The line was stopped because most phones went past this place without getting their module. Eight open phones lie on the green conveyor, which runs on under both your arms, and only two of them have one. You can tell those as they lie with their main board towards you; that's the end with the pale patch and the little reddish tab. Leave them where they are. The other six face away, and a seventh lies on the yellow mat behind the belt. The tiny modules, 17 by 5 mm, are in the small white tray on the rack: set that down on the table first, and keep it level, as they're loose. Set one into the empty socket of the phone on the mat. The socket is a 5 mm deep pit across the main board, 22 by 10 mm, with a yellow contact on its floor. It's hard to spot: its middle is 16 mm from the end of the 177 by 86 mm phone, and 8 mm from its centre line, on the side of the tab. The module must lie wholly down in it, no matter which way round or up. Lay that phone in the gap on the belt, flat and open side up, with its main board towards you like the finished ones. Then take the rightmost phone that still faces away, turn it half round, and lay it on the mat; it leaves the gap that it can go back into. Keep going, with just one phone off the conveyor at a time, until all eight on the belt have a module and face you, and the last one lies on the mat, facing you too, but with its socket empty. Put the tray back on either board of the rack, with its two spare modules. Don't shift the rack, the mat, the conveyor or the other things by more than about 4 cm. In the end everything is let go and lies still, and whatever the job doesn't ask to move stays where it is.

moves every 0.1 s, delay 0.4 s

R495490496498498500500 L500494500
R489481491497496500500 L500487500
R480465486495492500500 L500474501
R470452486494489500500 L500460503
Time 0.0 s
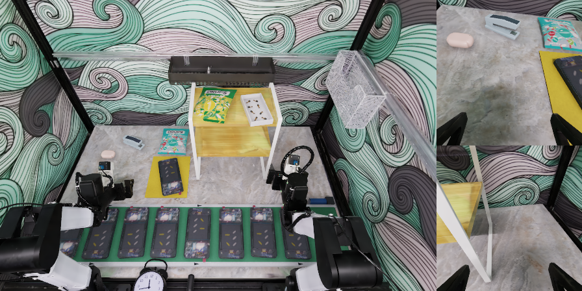C550 R558692385510526596599503489093 L401712380508554584599488498092

R462449487491486500500 L497456501500501500500
R458454486487485499500 L494461494495502500500
R460460488484486498500 L485478474481505500495
R461462490483487497500 L478491457470508501500
R468457493485489496500 L472502437458512503493
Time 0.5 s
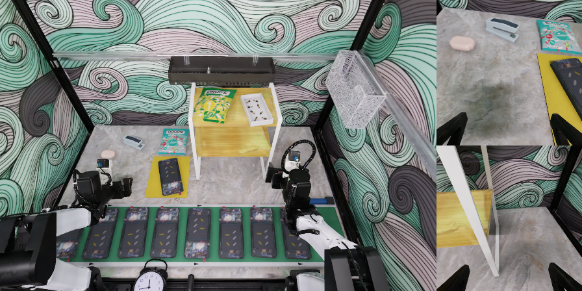C550 R553680381504528596600503495093 L401706379508554583599488498092

R473453495486491496500 L473511422449517504495
R481454496488493496500 L474516411444521507493
R485455495490494497500 L476520404440523508495
R490462493492495497500 L481519407444523509494
R492466493493496497500 L482513412450521510500
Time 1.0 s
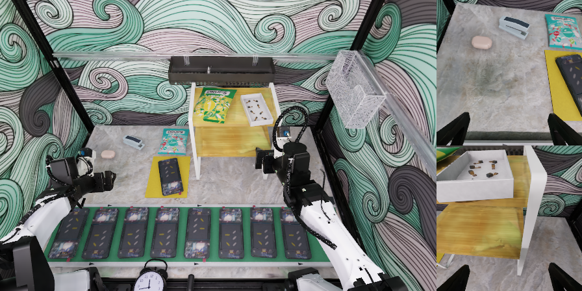C550 R538657380489538592599502511093 L390694372507572569600490499085

R495481493494497497500 L489506432463517508500
R496493494496497498500 L493502451474513506500
R496501494497498498500 L497500469483508503500
R496500496 L498499480489505501500
R496497498 L499498486492503500500
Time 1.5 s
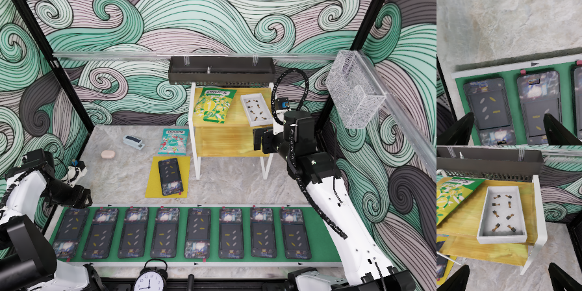C550 R534638381485544588599501516093 L378698346506598516599497483077

R496495498 L500498489494502500500
R497494499 L500498490495501499500
R498494500 L501498490495501499500
R499494500 L501498492496500499500
R499496500 L501499494
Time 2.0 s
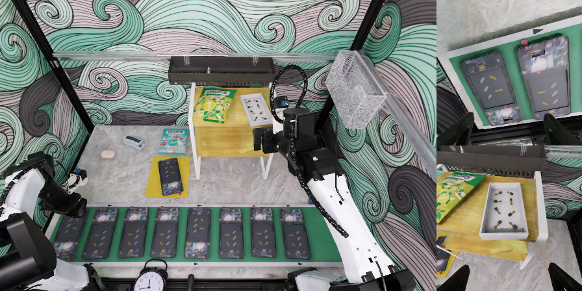C550 R534638380485548586599501516093 L377698339502600503597498475077

R500497500 L500500497
R500498501
R500498501
hold
hold
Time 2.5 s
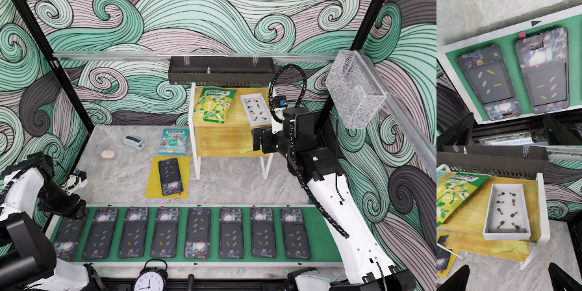C550 R533638380484548586598500518093 L377698336503600499597497475077

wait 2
R499503501497500500500
R497506501494501500500
R498506500494501500500
R499508497495501500500
R501507496496502500500
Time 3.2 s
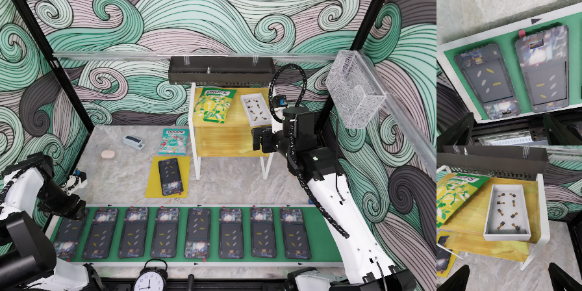C550 R533637380484548587598500518093 L377698336503600498597496475077

R502505497497502501500
R502504497
R502503498
R502503498
R502502499
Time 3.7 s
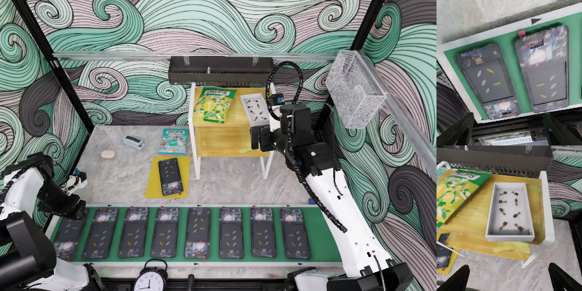C550 R532638380484551585598500519093 L377698336503600498597496475077

R501501503
R500502506
R499503510
R498503514
R498501517
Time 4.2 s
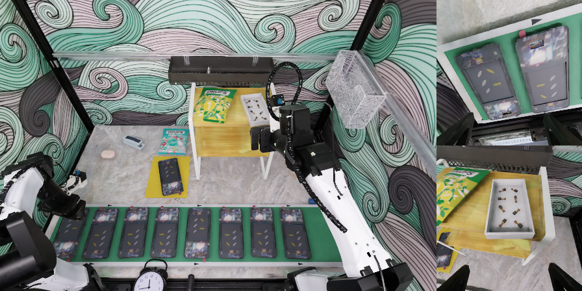C550 R532639380485552584598501517093 L377698336503600498597497475077

R498498518
R498497519504500500500
R498495520504500501500
R498495520505500501500
R498494521505500501500
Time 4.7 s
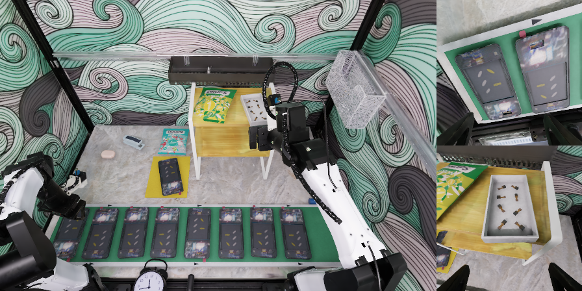C550 R531642383485555582599501517093 L376698336503600498597497475077

R498495520505500501500
R498494521504500501500
R499494519504499501500
R499494518504499501500
R499497514503499500500
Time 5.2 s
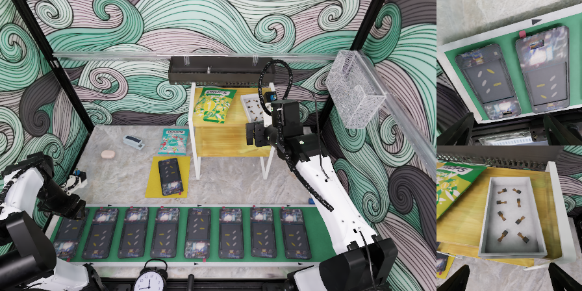C550 R530644388485555582599501517093 L376698336503600498597497475077

R500498512503499500500
R501499508
R501499505
R501499505
R501499505
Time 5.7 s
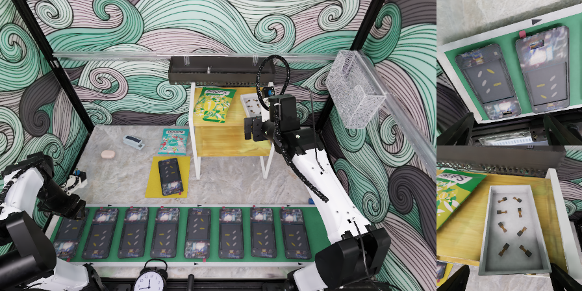C550 R529643393485554583599501517093 L376698336503600498597497475077

R501499505
R500499504
R500500502
hold
hold
hold
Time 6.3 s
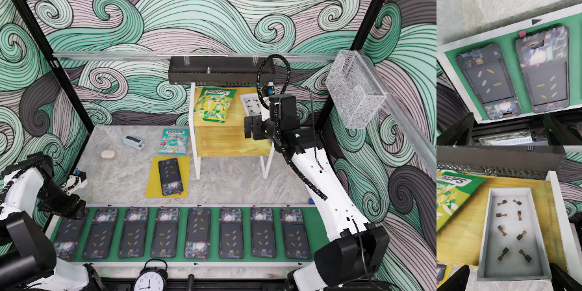C550 R529643394485553583599501517093 L376698336503600498597497475077

R500502499
R500502499
R500502499
R500502499
R500502499
R500502499
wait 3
R501501499500500500460
R501501499500500500460
R501500499500500500460
R500500499500500500460
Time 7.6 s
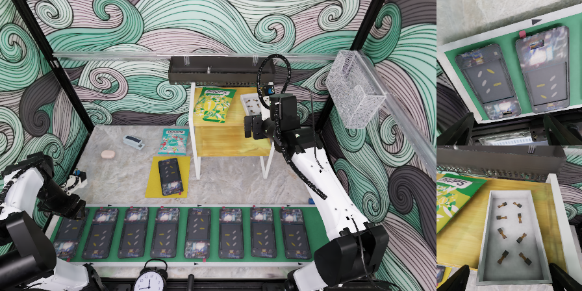C550 R529642395484552584598501518093 L376698336503600498597497475077

R500499499500500500460
R501499499500500500460
R501496498
R500492496
R500486492
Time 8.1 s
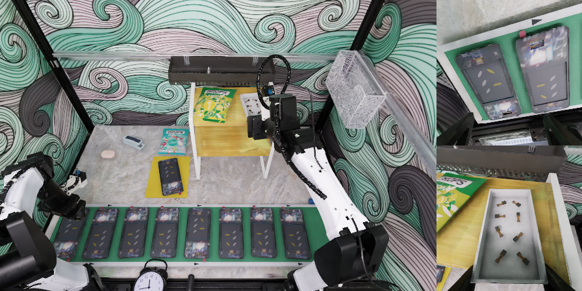C550 R529643395484552584598501518074 L376698336503600498597497475077

R501481488
R501474479
R501467472
R501463458
R499460448503501501490
R498464436504501502490
R500470430503502502490
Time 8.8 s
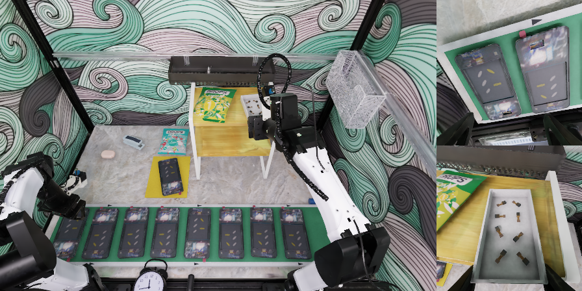C550 R530642392485554582598500518074 L376698336503600498597497475077

R497484430502501501490
R493500434499500500490
R479516450497496499490
R468524465497494499490
R452531483498490499490
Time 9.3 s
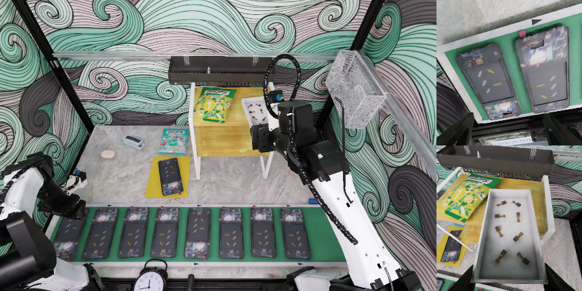C550 R528629370482550584598501521074 L376698336503600498597497475077

R441533495500488500490
R433528505503485502490
R426523510505484505490
R422520511506482506490
R417519508506479507490
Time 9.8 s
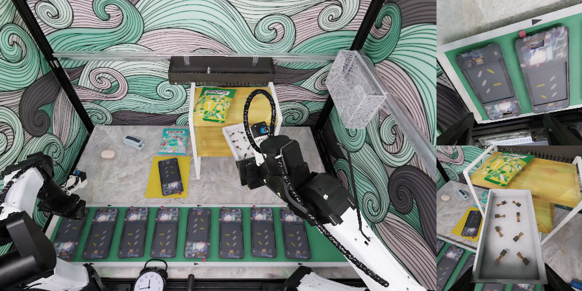C550 R515638350471555578593499536074 L376698336503600498597497475077

R416521509506477508490
R417523509506477508490
R419526512506477508490
R420528512506476508490
R421531514506476509490
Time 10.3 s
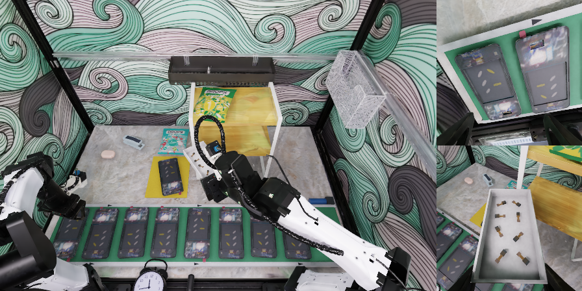C550 R489657351456559568583498556074 L376698336503600498597497475077

R422533514506476509490
R423532516506477509490
R423528518506478509490
R422514526507480511490
R421504533508482512490
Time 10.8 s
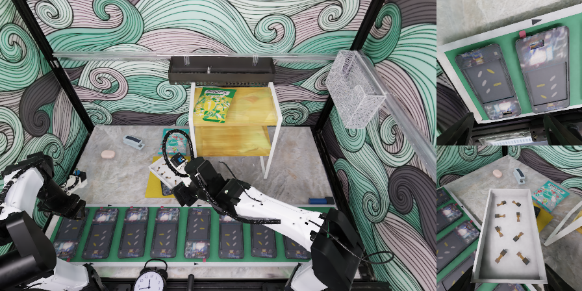C550 R463678356440560553566500575074 L376698336503600498597497475077

R424498540508485512490
R428501543507487510490
R436506544505489508490
R443512543504491505490
R453519534502492503490
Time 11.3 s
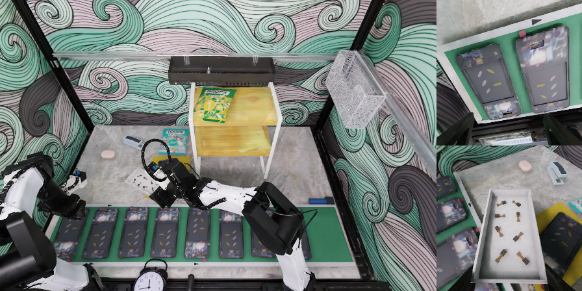C550 R438700364429560537548503588074 L376698336503600498597497475077

R461525526500493501490
R472530514499494500490
R480531508499496499490
R487527504499497499490
R489520503
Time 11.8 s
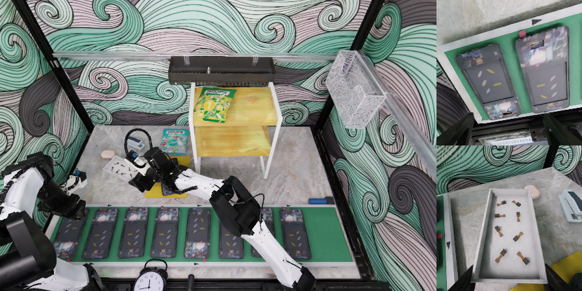C550 R414706383421551533539501592074 L376698336503600498597497475077

R491507501501497502490
R492498499501497502490
R492492500501497503490
R492491500501498503490
R493494499501498503490
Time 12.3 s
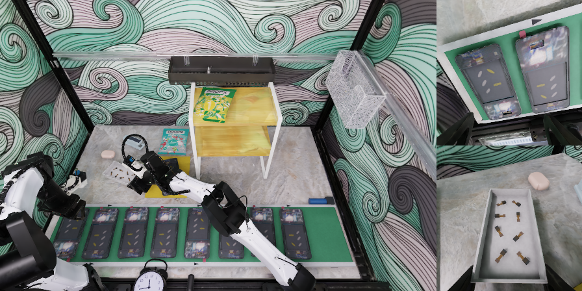C550 R409720386422554530537502593074 L376698336503600498597497475077

R495498498
R495498498
R496498499
R496497500
R497496500
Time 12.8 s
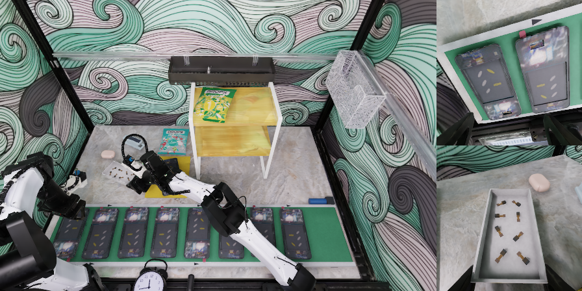C550 R408719387421553530537502593074 L376698336503600498597497475077

R498495500
R499497500
R499497500
R499497500
R500498501
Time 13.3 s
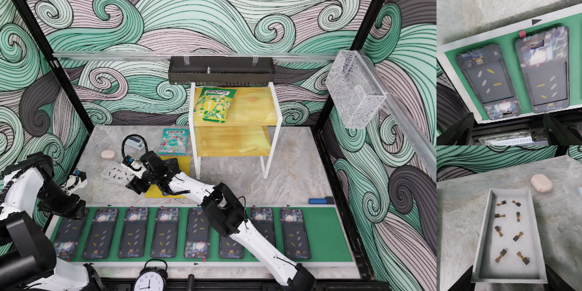C550 R407720386420553529535502593074 L376698336503600498597497475077

R500498501
hold
hold
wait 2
R501502500
R502504500
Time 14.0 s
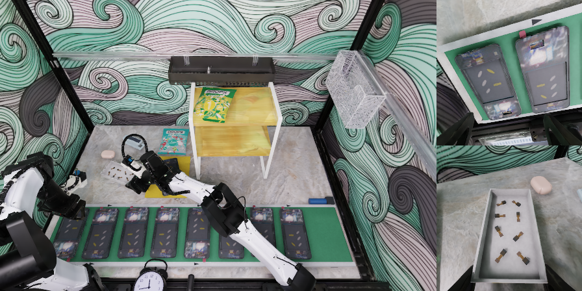C550 R407719387420552529535502593074 L376698336503600498597497475077

R503507499
R504511498
R504511497
R503507498
R502504499
R502503500
R502505499
R501506499
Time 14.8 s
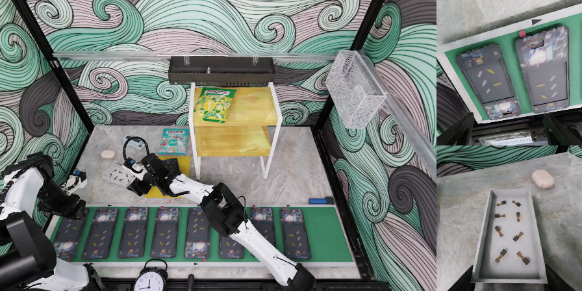C550 R408723386420552529535502593074 L376698336503600498597497475077

R502507499
R502509499
R502513498
R503517498
R503520498499500497490
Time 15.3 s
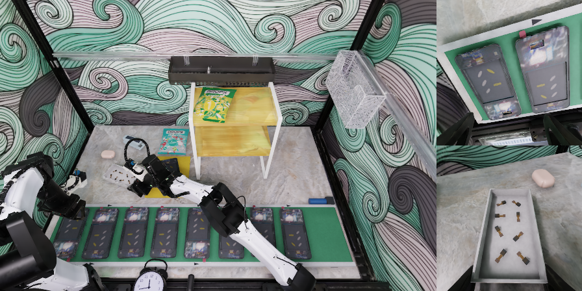C550 R408724386419551530535502594074 L376698336503600498597497475077

R503523498498500497490
R503525498498500497490
R503525498499500497490
R503522498
R503520499
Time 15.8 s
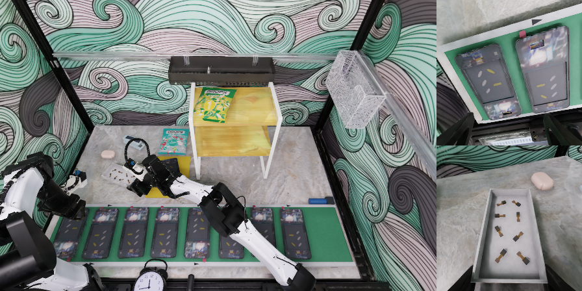C550 R407723386419550530535501594074 L376698336503600498597497475077

R504522499
R504522498498500497490
R504522498498500497490
R504522497498500496490
R505522497497500496490
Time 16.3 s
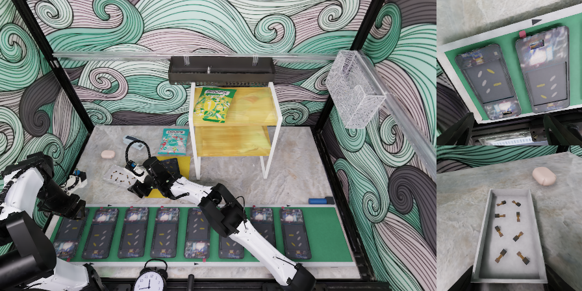C550 R407726386419550530535501594074 L376698336503600498597497475077

R505522497497500496490
R505522497497500496490
R505522496497500496490
R500500500500500500490
hold
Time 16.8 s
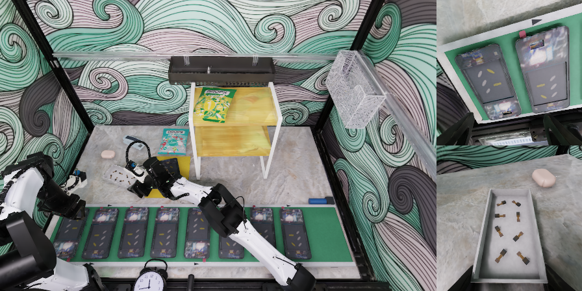C550 R407726387418549530535501594074 L376698336503600498597497475077

hold
hold
R500501500500500500514
R500501500500500500514
R500501500500500500513
hold
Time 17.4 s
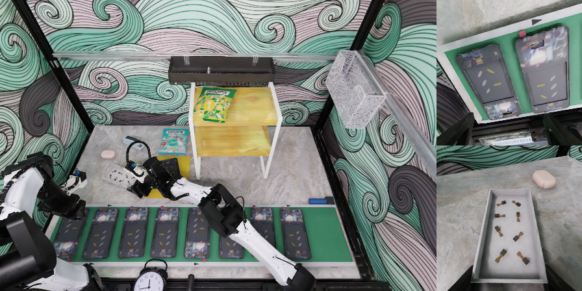C550 R407726387418548530535501594074 L376698336503600498597497475077

hold
hold
R501494500
R500486500
R500474500
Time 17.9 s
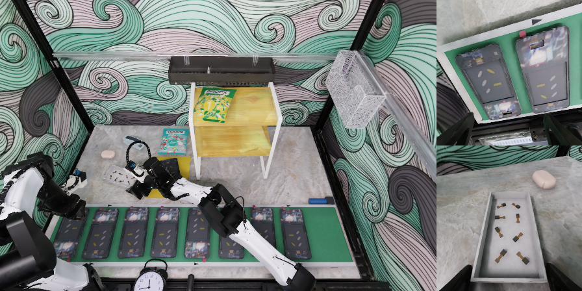C550 R407726387417548530535501594086 L376698336503600498597497475077

R500461500
R501445499 L501500504
R501429499 L502500508
R510422497501503500500 L507500528500502500485
R517416495502506501500 L511500547500502500485
R538426487501512498500 L516504568500503500476
R555443481500517495500 L518507577500501500484
R569459478498521493500 L519518581500500500476
R572464480499524494500 L519527582500499500484
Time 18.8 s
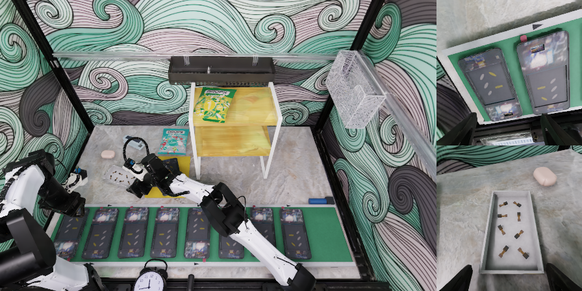C550 R409721385421554528535502594086 L377697340503600498596497473066

R573464480499525494500 L518536575500499500478
R573463480499526495500 L517540571500499500487
R574464479497527495500 L513537550501499500490
R577471476495527494500 L509532533
R580478474493527493500 L505524514
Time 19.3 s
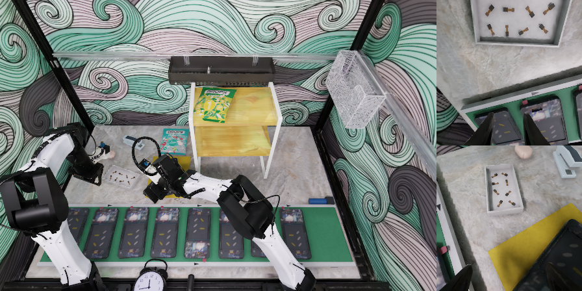C550 R435713374437569537552501586086 L384703373502600498594497467029

R584484472491527492500 L503518510
R586488471490528492505 L502513508
R589489471489528492505 L503511504
R591491470488529492500 L503510501
R592493468487528492500 L503510499
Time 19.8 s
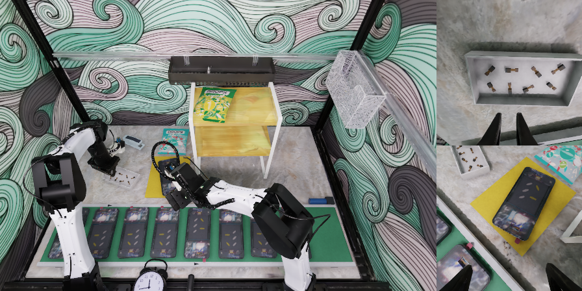C550 R463706363457577547573499568086 L388716388502600497594497466017

R585496468487526493500 L503510499
R578498469487524493500 L504510498
R558501475490518494500 L503510498
R541504480493513495500 L502507498
R525508486496508497500 L500503500
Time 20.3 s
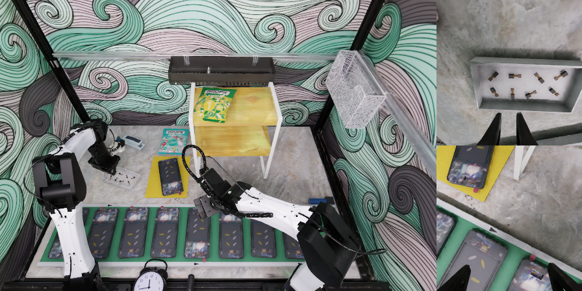C550 R493703352478587544590501543091 L387716390502600499594498467017

R517510491498505498500 L500500500
R513504495500504499500
R509498498501503500500
R506495500502503501500
R505494500503503501500
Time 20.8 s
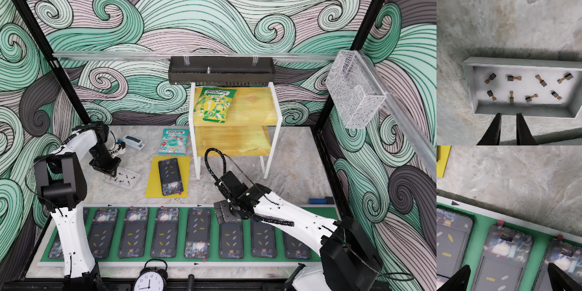C550 R509705345490592537596499528091 L388719389502600497595497468017

R505494500503503501500
R505494500502503501500
R505495500502503500500
R504497501
R504499500
R504501499
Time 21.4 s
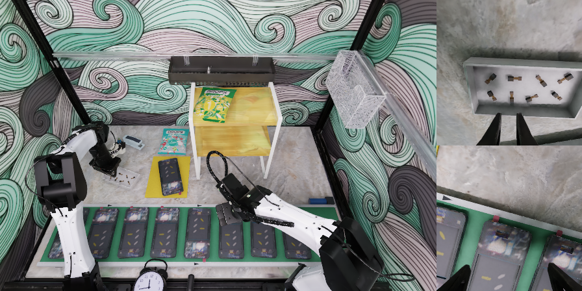C550 R511707344491593536596499527091 L388719389502600497595497468017

R503501499
R502501499
hold
hold
hold
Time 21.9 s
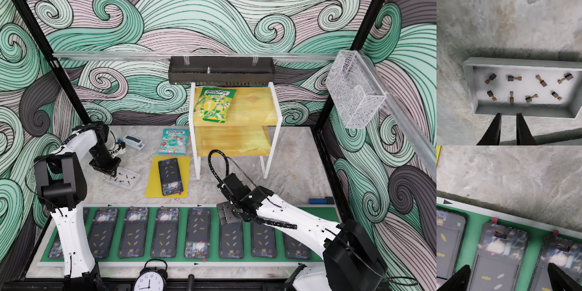C550 R511705345491592538597499525091 L388719389502600497595497468017

hold
hold
hold
L503503503500498500500
L506507506500496500500
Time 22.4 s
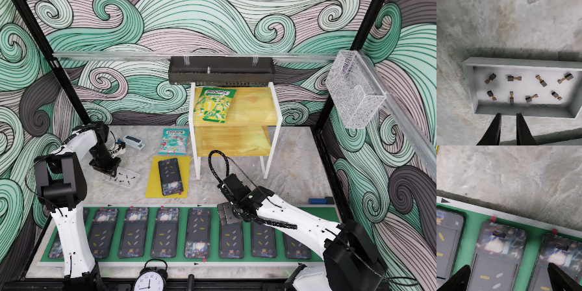C550 R512706344492592538597498524091 L388719389502600497595497468017

L506513506500496500500
L504518506500497500500
L501515504
L500511502
L500507501
L500506501
L500506500
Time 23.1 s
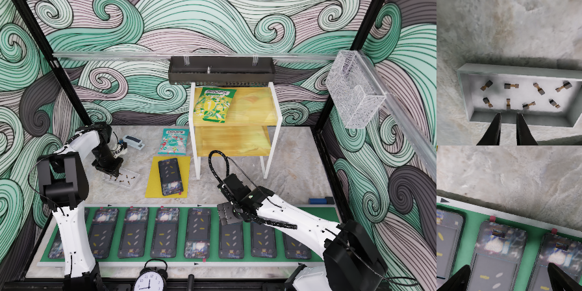C550 R512706344492592538597498524091 L389721390502600498595497470017

L500506500
L500505499
L500503500
L500504500
L500506500
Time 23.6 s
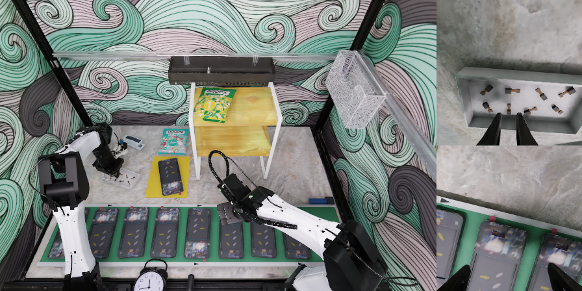C550 R512706344492592538597498524091 L389723391502600498596497471017

L500507500
L500507500
L500505500
L500502500
hold
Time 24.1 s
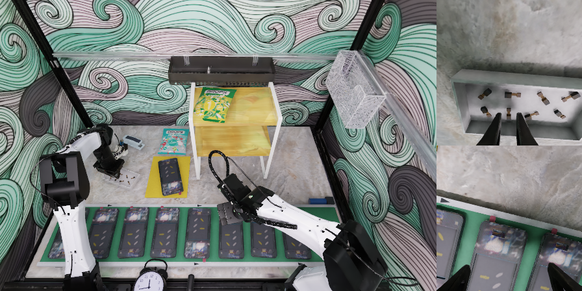C550 R512706344492592538597498524091 L389724391502600498596497471017

hold
hold
L500501499
hold
hold
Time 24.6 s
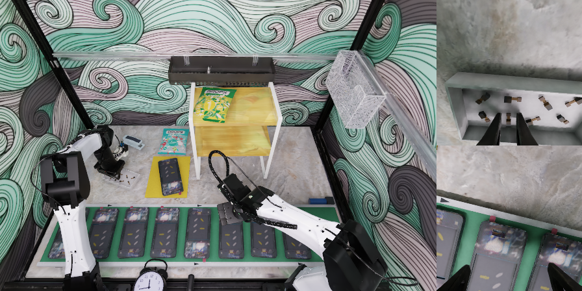C550 R512706344492592538597498524091 L389726391502600498596497471017

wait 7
L500500501500500500495
L500500501500500500495
L500500501500500500495
L500500501500500500495
L500500501500500500495
L500500501500500500495
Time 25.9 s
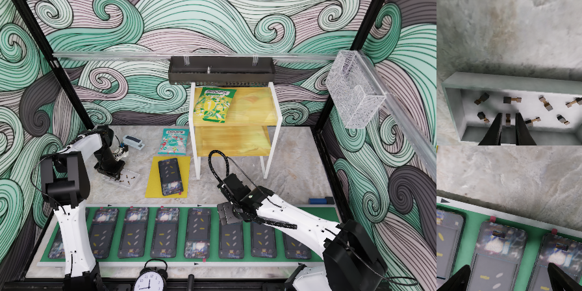C550 R512706344492592538597498524091 L389726390502600497596497471014

L500500501500500500495
hold
hold
L500500502
L500500502501500500508
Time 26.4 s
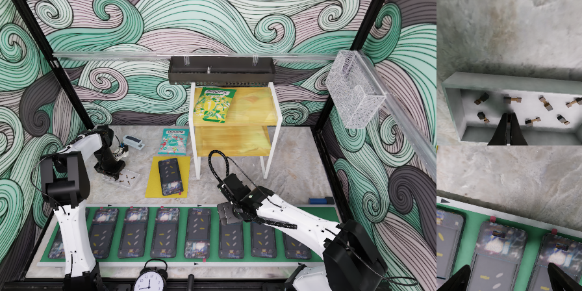C550 R512706344492592538597498524091 L389726390502600497596497471004

hold
hold
hold
L500492500
L500485500
L500472500
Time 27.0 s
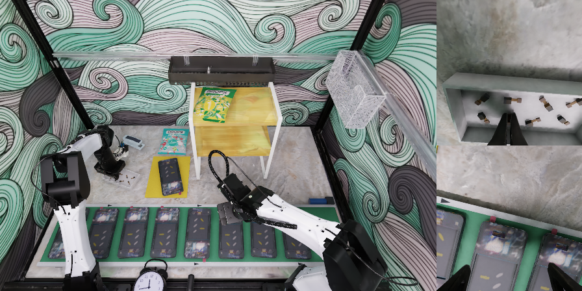C550 R512706344492592538597498524091 L389726391502600497596497471004

L501461499
L513460492500506500500
L525462485500512500500
L549469475501524501500
L566473468502534501500
L577480465504541501500
L579484470506543500500
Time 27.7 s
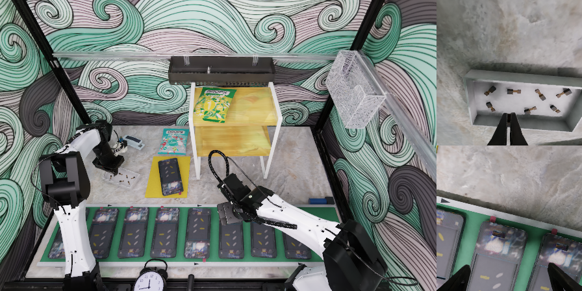C550 R512706344492592538597498524091 L390720392502600498595497470004

L579487478507544499500
L579488485508544498500
L577492494507542498500
L575495500507540498500
L556503505505531498500
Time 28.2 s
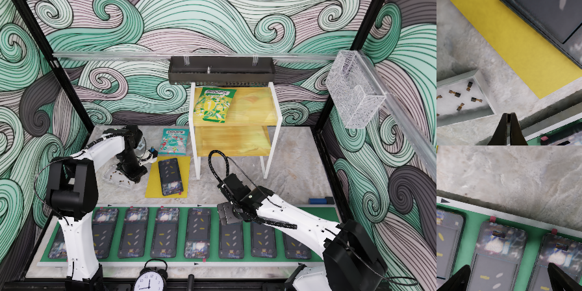C550 R512706344492592538597498524091 L419715379501600496573496432004

L539513507503523498500
L516519504501513499500
L505516503501508499500
L503507503502505499500
L502503500501504499500
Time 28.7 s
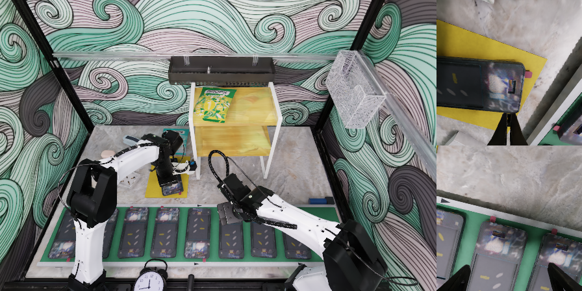C550 R512706344492592538597498524091 L450715377502600502530501405004

L501502498
L500502497
L500502497
L499502496
L499501497
